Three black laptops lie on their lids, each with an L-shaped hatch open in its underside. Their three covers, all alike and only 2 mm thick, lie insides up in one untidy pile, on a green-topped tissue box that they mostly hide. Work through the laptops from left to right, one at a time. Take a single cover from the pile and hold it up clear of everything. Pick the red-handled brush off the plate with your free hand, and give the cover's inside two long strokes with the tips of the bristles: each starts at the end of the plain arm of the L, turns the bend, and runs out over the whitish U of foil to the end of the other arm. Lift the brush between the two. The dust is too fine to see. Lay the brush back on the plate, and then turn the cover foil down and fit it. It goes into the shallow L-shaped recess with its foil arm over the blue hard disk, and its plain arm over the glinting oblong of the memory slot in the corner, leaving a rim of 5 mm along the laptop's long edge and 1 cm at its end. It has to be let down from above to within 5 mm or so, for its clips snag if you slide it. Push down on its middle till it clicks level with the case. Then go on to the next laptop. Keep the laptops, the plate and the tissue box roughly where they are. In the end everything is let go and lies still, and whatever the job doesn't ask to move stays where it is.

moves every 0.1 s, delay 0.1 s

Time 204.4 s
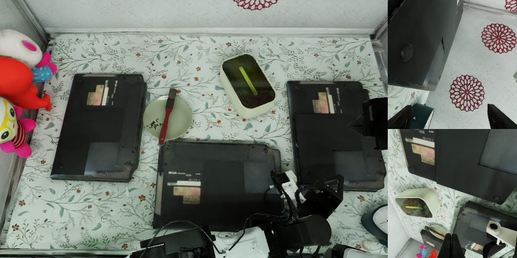C567 R588655319473590535513539409000 L585684288573518566498404528083

L493486501500497498500
L493486501500497499500
L494486501500497498500
L495485501500497498500
L498486501500498497500
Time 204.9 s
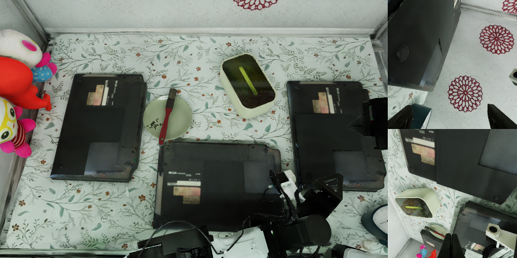C567 R588655319473590535513539409000 L584683289572518567498404528083

L499491500
hold
L500503500
L500504499
L500503499
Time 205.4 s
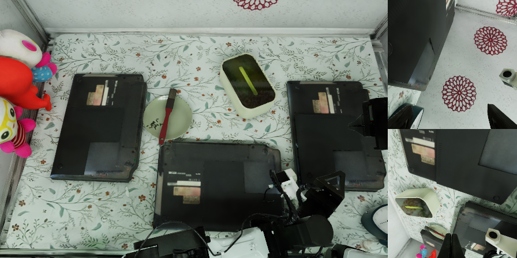C567 R588655319473590535513539409000 L583679289571516568495404527083

L500503499
L500503500
L500502500
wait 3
R500513503497498497500 L500502500500500501460
R499527506493496494500 L500502500500500501460
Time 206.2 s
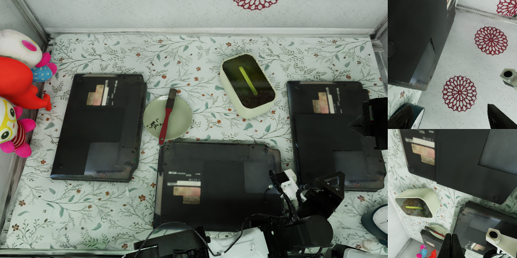C567 R588655319473590535513539409000 L583680289571516568495404528073

R500540508490495491500 L500501501500500501473
R499549509488494489500 L500501500500500501494
R500547507489494488500
R501544508490494488500
R502540508491494488500
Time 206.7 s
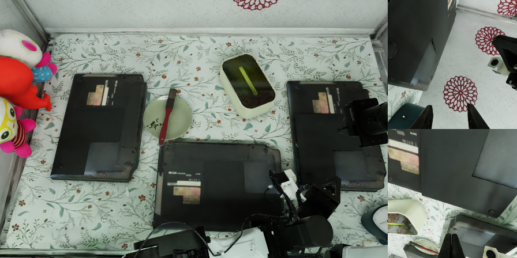C567 R588669321480596521522525406000 L583680289571517568496404528038

R502537506492495489500
R502533504493495490500
R501523501495497493500
R501519500496497494500
R500518499495497495500
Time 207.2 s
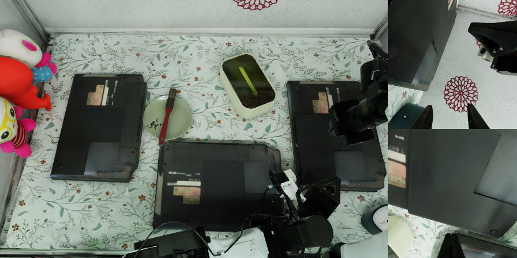C567 R588680324489599512528514405000 L583680289571517568496404528038

R499519498495497495500
R499519498495497495500
R499516498495497496500
R499516497495497496500
R498516497495497496500
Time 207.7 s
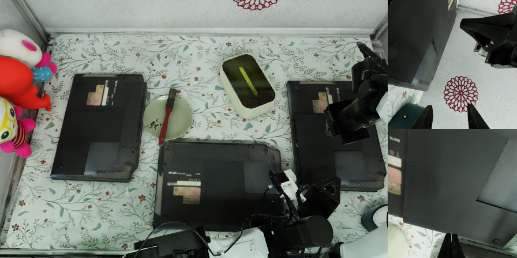C567 R589685325493599508531510405000 L583680289571517568496404528038

R498514498496497496500
R498510497497498497500
R499508496498498498500
R499506496498498498500
R499506495498499498500
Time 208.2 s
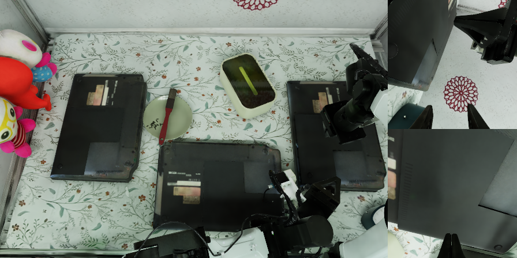C567 R589687326495600506532507406000 L583680289571517568496404528038

R498506495497499498500
R498506495497499498500
R498506495498499499500
R499505495
R500503497
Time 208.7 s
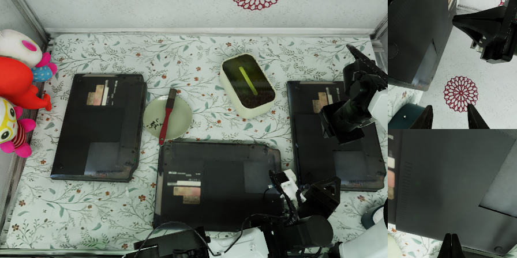C567 R588688325496600505533506406000 L583680289571517568496404528038

hold
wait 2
R500504502
R500508504501499500500
R500514503
R500519502
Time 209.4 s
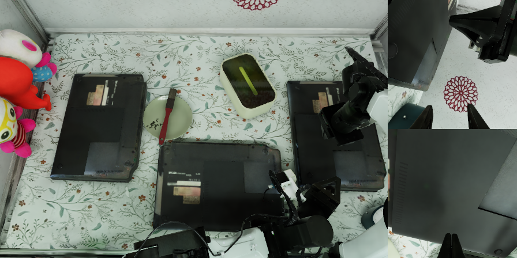C567 R588690325497600505533506406000 L583680289571517568496404528038

R499519499
R499516499500500500500
R499515498499500500500
R500516499498500500500
R500524496496500500500
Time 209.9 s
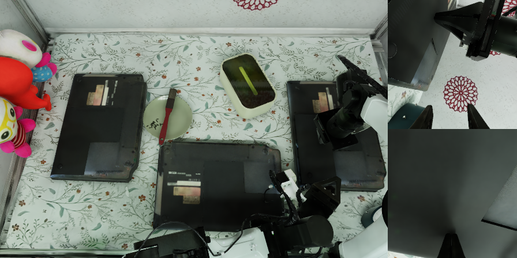C567 R588696324497600504533504406000 L583680289571517568496404528038

R499529493494500501500
R499535489492500501500
R499540485490500501500
R499545483489500501500
R498549481488500501500
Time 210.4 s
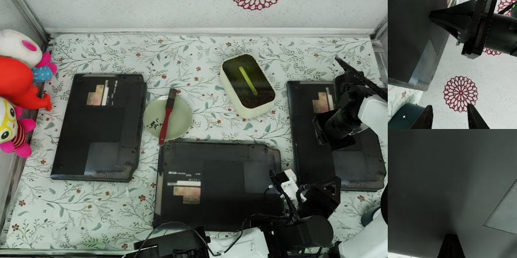C567 R588698324497600503534504406000 L583680289571517568496404528038

R498548482489500501500
R499549483489500501500
R499550482489500502500
R498552481488500502500
R498554480488500502500
R498555479488500502500
R498557478487500502500
R498559478487500502500
R498561477486500502500
R498562476486500502500
R498564475486500502500
R498566474485500502500
R498566474485500502500
R498566474485500502500
R498566474485500502500
R498566474485500503500
R498566474485500503500
R498566474486500503500
R498566474486500503500
R498566474486500503500
R498566474486500503500
R498566474486500503500
R498566474486500503500
R498566474486500503500
R498566474486500502500
R500500500500500500500
hold
R500500500
R500503499
R500493496500500500500 L489494497
R501483493503500500500 L478488495
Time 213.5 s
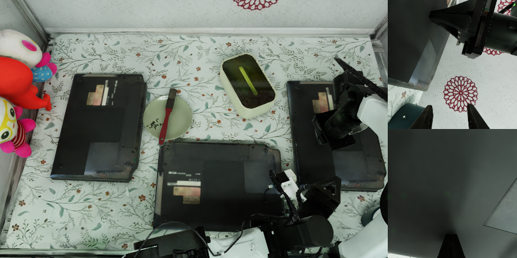C567 R588698324498600502534503406000 L583680288571517568496404528038

R503476490504500500522 L465482491500500499510
R506469488504500500522 L461473490500500498510
R507469489504500500516 L465473491501500497506
R508472489502500500523 L467476492501500497508
R509475489501500500523 L469483492500500498508
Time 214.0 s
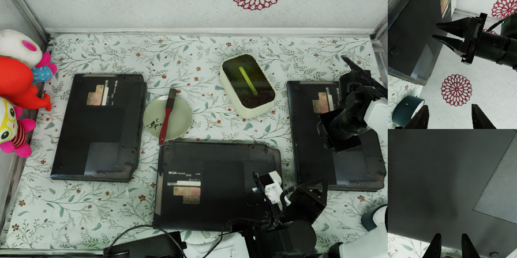C567 R588692322498600506534507406027 L571672285571517568496404528049

R509476491501500500512 L470490493
R509476494 L475491494
R507479497 L483495496
R506480498502499500515 L486497497500500500505
R506482498502499500515 L486500497500500500505
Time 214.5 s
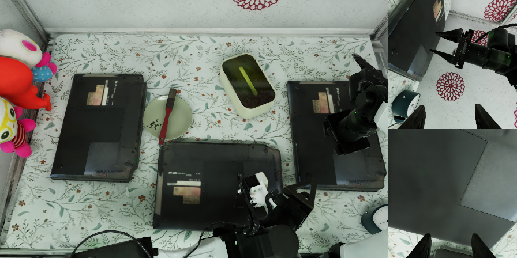C567 R590687319498600505534505406048 L562666283572516568495404528055

R506481499503500500508 L485500497
R506482499 L486498497
R506482499503500500500 L488497497
R506482500503500500500 L488498497
R506482500503500500500 L488499497
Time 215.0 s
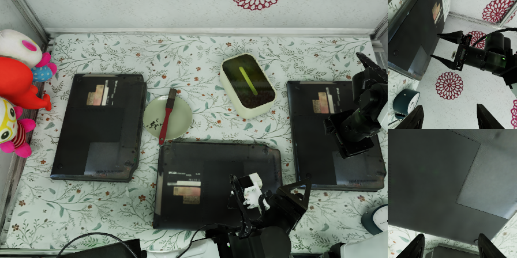C567 R591685318498600504534505406059 L558664282572515568495404528059

R505483500503500500500 L489501497
R504484500503500500500 L492502498
R504485500503500500500 L494504499
R504486501504500500500 L495505499
R504486501504500500500 L494505500
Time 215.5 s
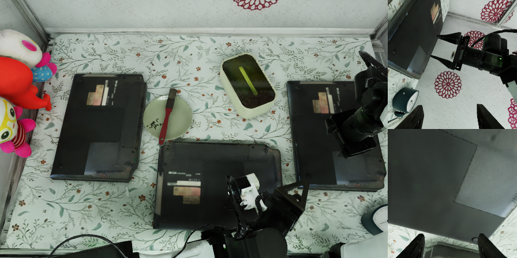C567 R592684318498600503535504406059 L557663281572515568494404527059

R504486501504500500500 L494505500
R503488501503500500500 L496504500
R501493501 L498501500
hold
hold
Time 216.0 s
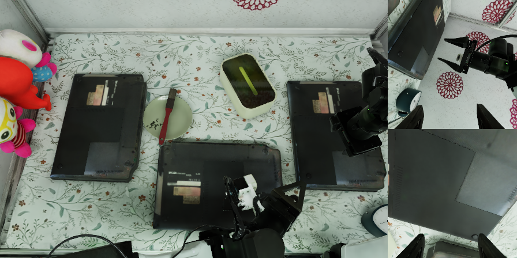C567 R593681318498600507535507406059 L555664281572516568495404528059

hold
hold
hold
hold
hold
